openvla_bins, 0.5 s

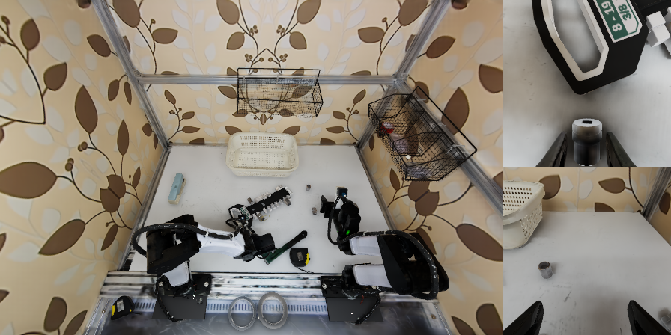R 353 135 906, 7 -54 84, 100 2 -6, 76. L -29 310 868, -8 16 98, 99 -12 10, 35. Camera 890, -1 -62 -78

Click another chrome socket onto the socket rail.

143 140 120 59 129 118 130 132 100 110 115 128 117 227
